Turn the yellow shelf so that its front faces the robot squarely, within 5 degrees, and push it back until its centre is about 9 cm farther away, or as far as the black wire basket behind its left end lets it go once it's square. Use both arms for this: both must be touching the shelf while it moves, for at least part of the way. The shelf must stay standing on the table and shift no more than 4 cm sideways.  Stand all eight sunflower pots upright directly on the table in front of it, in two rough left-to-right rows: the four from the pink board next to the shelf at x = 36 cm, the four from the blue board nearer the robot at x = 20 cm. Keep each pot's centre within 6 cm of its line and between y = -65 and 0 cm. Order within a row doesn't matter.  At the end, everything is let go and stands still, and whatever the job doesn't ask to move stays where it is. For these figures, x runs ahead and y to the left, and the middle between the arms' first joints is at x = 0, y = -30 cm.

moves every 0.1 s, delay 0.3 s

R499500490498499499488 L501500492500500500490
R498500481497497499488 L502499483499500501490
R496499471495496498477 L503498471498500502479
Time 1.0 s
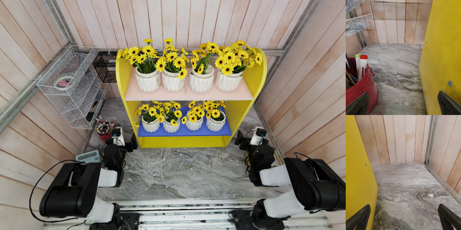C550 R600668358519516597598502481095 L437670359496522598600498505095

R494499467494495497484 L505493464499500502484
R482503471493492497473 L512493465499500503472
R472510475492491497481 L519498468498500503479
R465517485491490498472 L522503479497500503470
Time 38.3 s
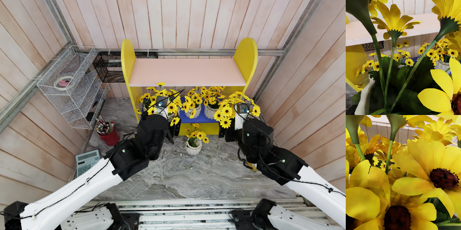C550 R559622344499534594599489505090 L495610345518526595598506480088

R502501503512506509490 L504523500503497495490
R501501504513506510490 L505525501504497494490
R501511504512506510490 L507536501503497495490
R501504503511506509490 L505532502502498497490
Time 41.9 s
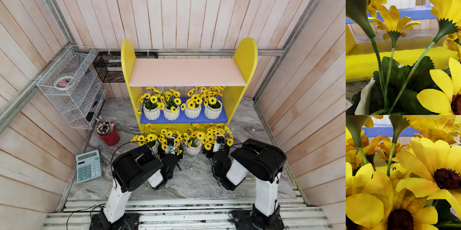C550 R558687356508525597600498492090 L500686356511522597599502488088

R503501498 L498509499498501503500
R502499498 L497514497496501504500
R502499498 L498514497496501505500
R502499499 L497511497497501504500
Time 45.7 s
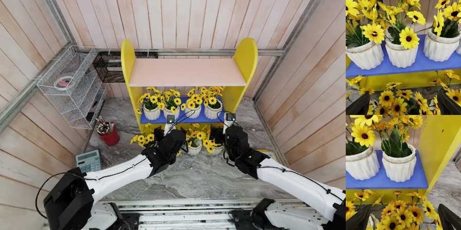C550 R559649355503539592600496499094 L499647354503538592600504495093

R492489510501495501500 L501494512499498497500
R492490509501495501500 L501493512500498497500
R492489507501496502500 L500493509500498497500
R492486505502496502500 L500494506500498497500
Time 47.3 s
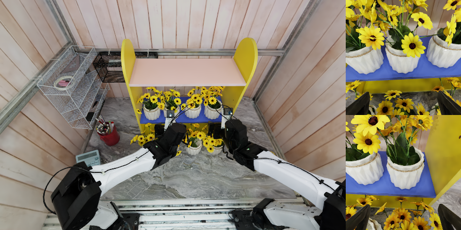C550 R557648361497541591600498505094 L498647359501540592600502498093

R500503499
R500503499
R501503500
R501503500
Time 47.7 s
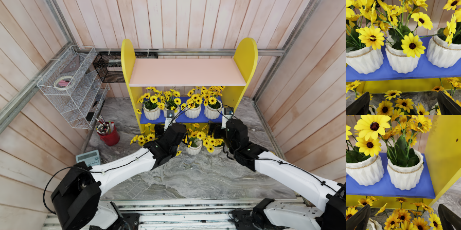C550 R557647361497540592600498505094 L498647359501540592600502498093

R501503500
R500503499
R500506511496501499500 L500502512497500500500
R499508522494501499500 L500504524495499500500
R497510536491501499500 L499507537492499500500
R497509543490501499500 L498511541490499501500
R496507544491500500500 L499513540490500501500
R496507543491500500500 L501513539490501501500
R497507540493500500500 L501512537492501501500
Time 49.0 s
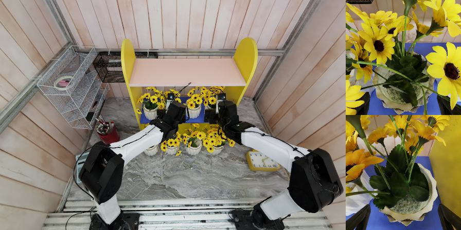C550 R556651383500552585600497502094 L499649384498551586600500502093

R498501514 L501504510499502502500
R499501511 L499504507
R500502508 L498504504
R500503506 L498504502
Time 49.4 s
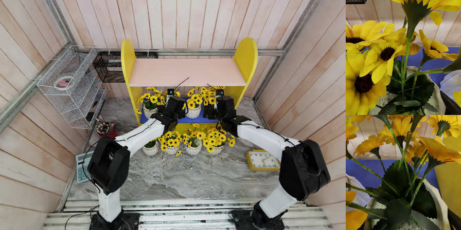C550 R555652388499553585600497503094 L499650389499552585600500501093

R500503505 L499503502
R500502505 L499503502
R500503506 L499503502
R500502505 L498502501
R500502503 L498501501
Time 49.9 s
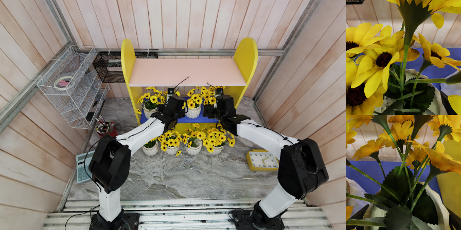C550 R555652389499553585600497503094 L499651390500553585600500501093

hold
hold
hold
hold
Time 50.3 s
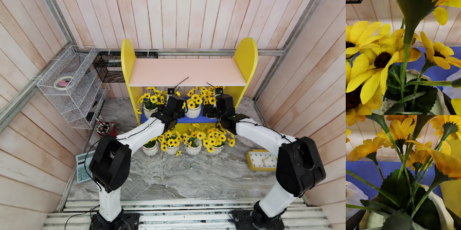C550 R555652391499554584600497503094 L499651391499553585600501500093

R500500500500500500460 L501500500500500500460
R500500500500500500460 L501500500500500500460
R500500500500500500460 L500500500500500500460
R500500500500500500460 L500500500500500500460
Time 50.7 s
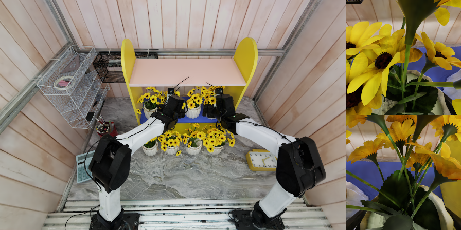C550 R555652391499553585600497503090 L499651391499553585600501500087

R500500500500500500460 L500500500500500500460
hold
hold
hold
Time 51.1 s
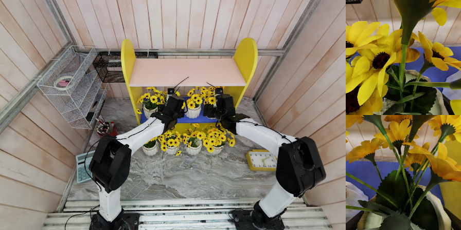C550 R555652391499554584600497503090 L499651391499553585600501500088

hold
R501490493 L500491494
R501481486 L500481489
R501477472 L500477476
R502473459500499501490 L498473464500501500490
R502470452 L498469455
R499467451504498502490 L498466452504502498490
R498467453506498503490 L497463454506501496490
R498470453506498503490 L495463455507500496490
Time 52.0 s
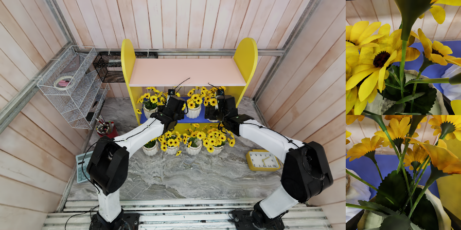C550 R556651381499559581600495505090 L499651383500557582600505497088

R500477467506500502490 L494467470507498496490
R495481469505498502490 L495471469507501495490
R491484467505496503490 L495475466506503495490
R486485458505493503490 L495478457505506496490
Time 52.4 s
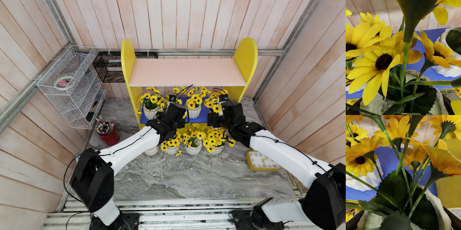C550 R555645367494558581599495511090 L500645370504558582600505492088

R490483468505495503490 L499474469506505495490
R488481470506494504490 L501474469507507494490
R486484469506493504490 L502479466506509495490
R481489460505490504490 L502484457505513496490
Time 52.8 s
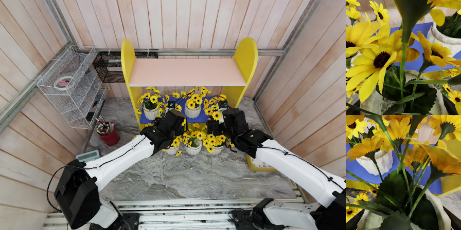C550 R551644356488559580598495519090 L499644359508558581599505486088

R486488470505493504490 L504481468505511495490
R487487472505493504490 L504480468506511494490
R485488470505492504490 L503482466505512495490
R480490461504489504490 L503486458505514495490
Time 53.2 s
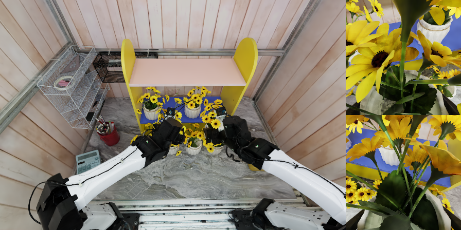C550 R546643347481558579596495527090 L499643349515558580597505478088

R487489471504493504490 L504484468505511495490
R488488472504494504490 L504484468505511495490
R487490470504493504490 L503487466504512495490
R482492461504490504490 L503491457503514496490
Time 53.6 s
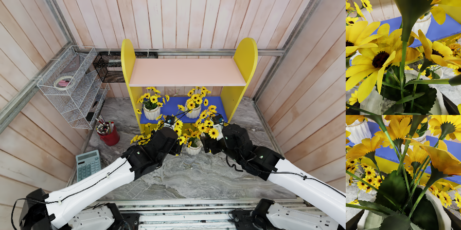C550 R540642335469558576591495541090 L500642337528557578593504464088

R489491472504494505490 L502490467503511496490
R491496475503495505490 L502497471503511495490
R489502474503494505490 L502508472503511496490
R485507468503491505490 L502515468503513496490
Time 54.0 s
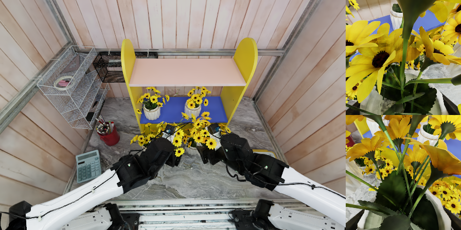C550 R534642324460558571585495552090 L501641326538556574588503453088

R488516475503491506490 L505518476504513494490
R492521487504494507490 L506519488505510492490
R493526495505495508490 L508522496505509491490
R491525499505495509490 L509522501505507491490
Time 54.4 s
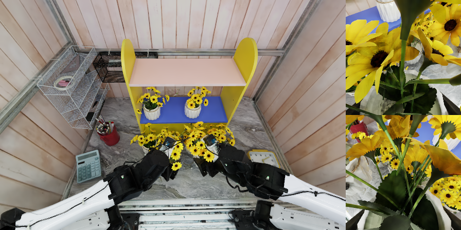C550 R531647316455560566580494560090 L499649317543559568583505444088

R490522502506494511490 L510518505506507489490
R488519505507494512490 L512516506507507488490
R488506507507496511490 L513504506507505488490
R487507506507495511490 L513504506507505489490
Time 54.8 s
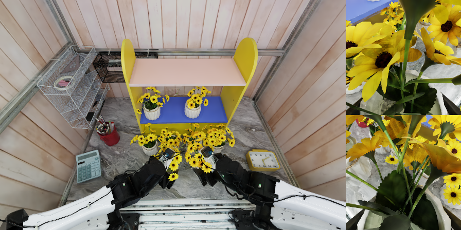C550 R532664312452563562576494565090 L498665314548562562577504437088

R487508507507494512490 L514505507508506488490
R489516507507494511490 L512511508508506489490
R491510505506495509490 L510506506507505490490
R488501505507496511490 L512498506508504489490
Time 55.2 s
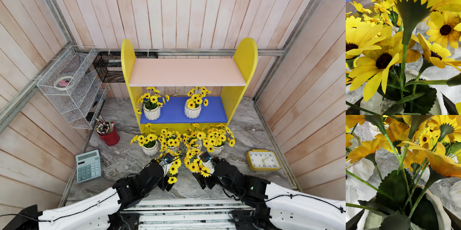C550 R531674312449562560574495568090 L499674314551562560575503434088

R486493508509497513490 L515490508509503487490
R488495508509498512490 L513492508509502488490
R491496507508499510490 L510493507507501490490
R491492506507499510490 L509490507507501490490
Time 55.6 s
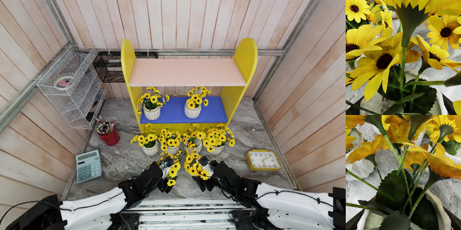C550 R531684312447563557571496570090 L499684314553562558572503431088

R492491506507499509490 L507491506507501491490
R495494505506499508490 L505493504506501492490
R496496503505500507490 L504496503505501493490
R498499502504500506490 L503498502504501494490
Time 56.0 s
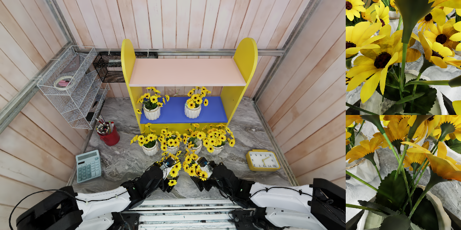C550 R530688314444560558570497571090 L500687316555559559572502431088

R500502500503500504490 L502501501503501495490
R501501499502500503490 L500500499502501496490
R503501498 L498500498502501497490
R504501497 L497500497
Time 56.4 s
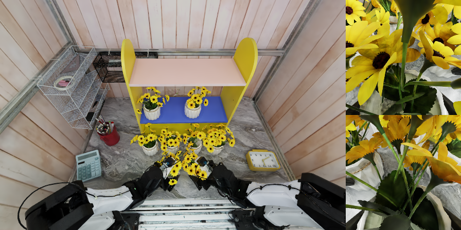C550 R529688315442556560570497571090 L502687317557555561572502431088

R504501497501499501514 L497500497501501499514
R504501497501499501506 L497500497501500499507
R504501497501500501505 L497500497500500499507
R503501497 L498500497
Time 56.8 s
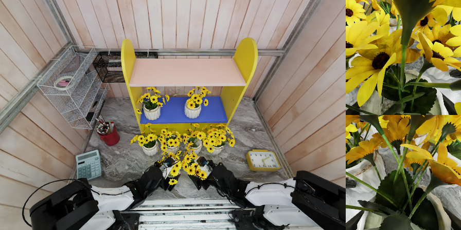C550 R528688315442555560570497571090 L502687318558553561572501431088

R501500498 L499498498
L500497499
L501497500
hold
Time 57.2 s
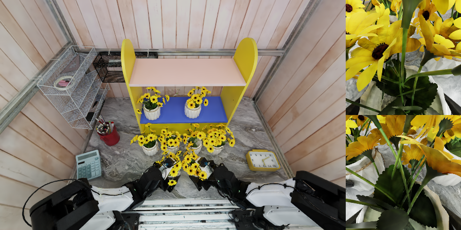C550 R529689315441554560570497571094 L501688317558554561572502430093

hold
hold
R504491496 L497490495
R508481493499500499500 L493480492499500501500
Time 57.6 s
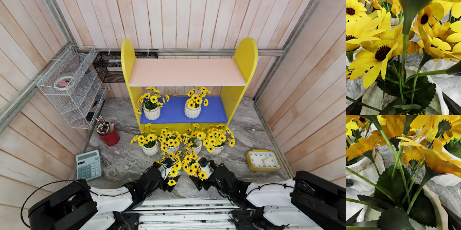C550 R529688315441554560570498571094 L501687317558553562572501430093

R512470488498500498500 L488469487498499502500
R516469485496501495500 L484468485496498504500
R514467486494504493500 L484465486494492506500
R513465488493507492500 L482463489493485508500
R512461491494511493500 L481461494494478508500
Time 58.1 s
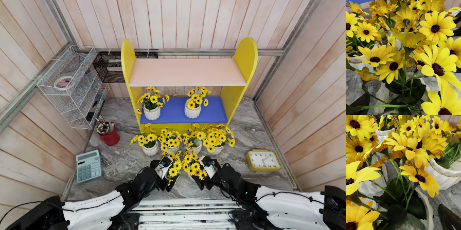C550 R531678313439548562570498571094 L500676315562547563572500430093

R513457494495514493500 L477460499495473508500
R514455506497517495500 L472464509497469507500
R515453518499520496500 L469466518499467506500
R514468532500520497500 L468478527500469505500
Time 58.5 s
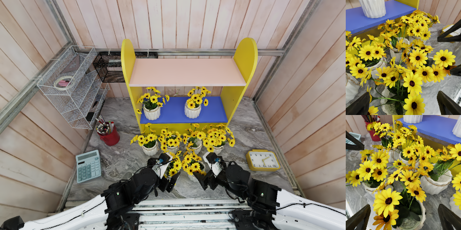C550 R531659310441548565574499568094 L499656311556547569579497438093

R512481540501518498500 L470487531501472505500
R510494542500515498500 L473492531502476505500
R507495543502512500500 L476493536503478503500
R501487544504509503500 L479492541504480501500
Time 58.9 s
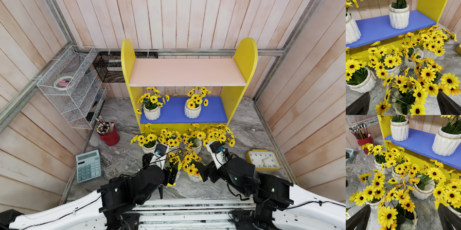C550 R532646315451547573583499556094 L495646316538548579591497458093

R496483545506507505500 L481494544504480500500
R493484546506506505500 L484492545505482500500
R492485545506505505500 L487490545506483499500
R493485547507505505500 L487489547507483499500
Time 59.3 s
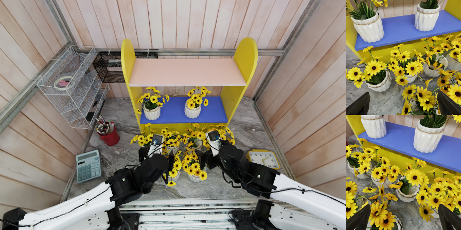C550 R536650331467551580591495541094 L487648329515549586598502482093

R493484546507505505500 L487489546507483499500
R493484542507505505500 L489489542507484500500
R493483536507504505500 L490488536506486500500
R494484530506503504500 L491489530506488500500
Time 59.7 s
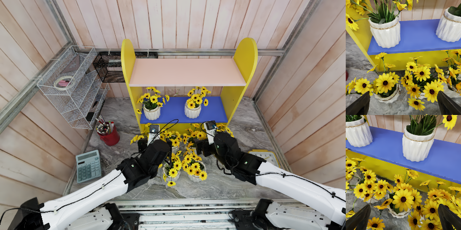C550 R536651345473548583594495534094 L482649343500547588600502499093

R496485524505502504500 L492490523505490500500
R496486521504502503500 L492491520504491501500
R496487519504501503500 L493492517503492501500
R496489517503501502500 L493492516503493501500
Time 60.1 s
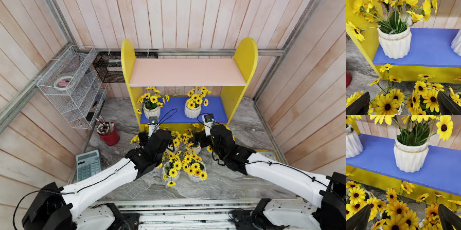C550 R535651354476545586596496529094 L480649352491544589600501510093

R497490516503501502500 L493494514503493501500
R497490515503501501500 L494494513503493501500
R497490515503501501500 L495495513502493501500
R497490516503501501500 L494494513502493501500
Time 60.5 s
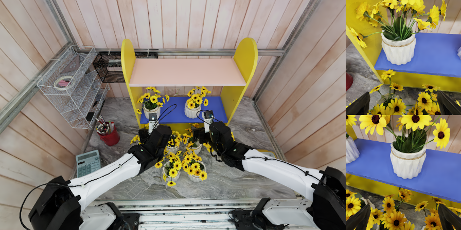C550 R535651357477544587596497527094 L479649356487543590599501514093

R498490513 L494494511502494501500
R498491510 L495495507502495501500
R498490507 L496495505502496501500
R498491507 L497495504501496501500
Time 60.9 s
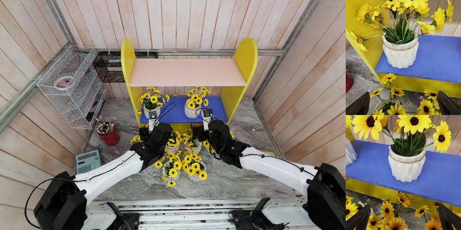C550 R534651360478543588597496526094 L478649358484542589598501517093

R498491507 L497496504501497501500
R498491507 L497496504501497502500
R498493506 L497498503500497502500
R499496503 L497499502
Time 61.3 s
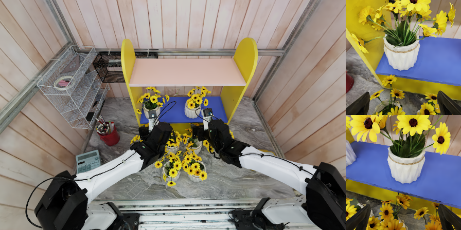C550 R534650360478542588597496526094 L478648359483541590598501518093

L497500501
L498501499
L499502499
hold
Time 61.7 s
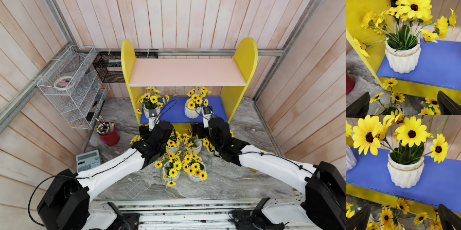C550 R534648362478541589597497525094 L478647360481540590598501521093

hold
hold
hold
R498502510497500500500 L499501509498501499500
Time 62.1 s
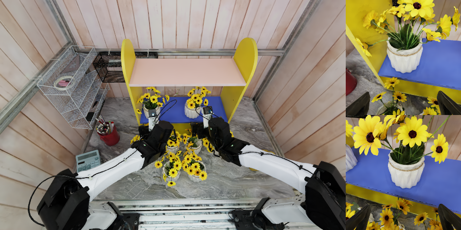C550 R534648362478541589597497526094 L477647360480540589598503521093

R496504519494500499500 L497503519496501498500
R494506527491500498500 L495505530492501497500
R493510527489500497500 L496508535489502497500
R493513525488499496500 L498510535488504497500
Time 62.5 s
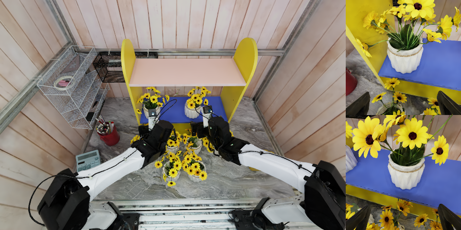C550 R533647365478541588597497525094 L476647362479541589597502523093

R494516523487499496500 L500512533488505497500
R494516523488499497500 L499513532489506498500
R494516525489499497500 L499512534491506499500
R493515524491499498500 L500510530493506500500
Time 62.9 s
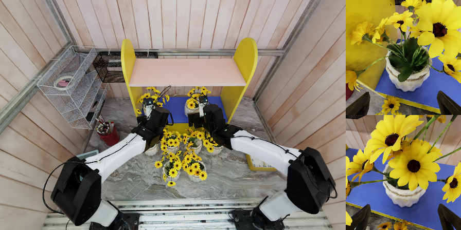C550 R531647377479548585597497525094 L473647375478549584597500525093

R493513524493500498500 L501508525495505501500
R494512517495499498500 L502507517497505501500
R496510512496499499500 L502505513497504501500
R498510506496499499500 L502504510498504501500
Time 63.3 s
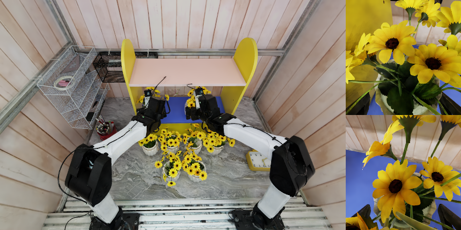C550 R528648386480553582597498525094 L471649385479554582597500524093

R498507506497500499500 L501503509499504501500
R499507503497500498500 L502504505499504501500
R499508500497500498500 L502504504499503501500
R501508497497500498500 L502503503
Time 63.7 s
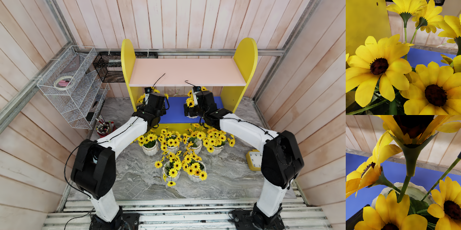C550 R527649391479554581597498526094 L471650390480555581597501523093

R501508497 L502503503
R501508498 L502502502
R501507498 L503502502
R501507498 L502502502
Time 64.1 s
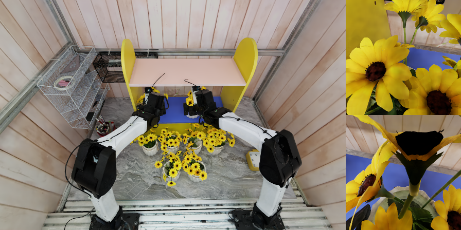C550 R527649392479555581597498526094 L471650390480555581597501523093

R500505499 L502501502
R500503499 L502499502
L502498501
L501498501
